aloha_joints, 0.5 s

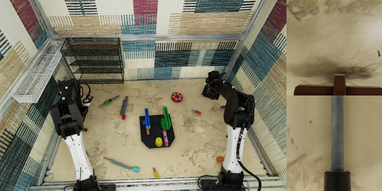R joints -5 131 105 -37 11 21, 543 -396 44, 41 -23 -88, -50 -87 0, 19. L joints 16 131 114 -84 -9 34, 377 440 71, -23 11 -97, -32 -95 -3, 46. Camera -147 70 872, 65 -2 -76, -4 -100 -1
[0.275, 2.283, 1.998, -1.474, -0.162, 0.588, 0.49, -0.093, 2.295, 1.835, -0.639, 0.190, 0.368, 0.20]

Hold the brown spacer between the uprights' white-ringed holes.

[0.287, 2.264, 1.838, -1.335, -0.155, 0.602, 0.50, -0.093, 2.295, 1.835, -0.639, 0.190, 0.368, 0.05]
